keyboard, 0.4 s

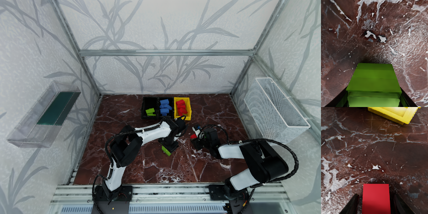R 231 863 435, -34 71 62, 88 0 48, 49. L 43 826 358, -2 100 -1, 71 0 -71, 63. Camera 884, 0 77 64, 100 0 0

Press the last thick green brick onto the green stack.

R> d1 f1 s1 x1 L> d7 r15 w6 i2 l2 x35
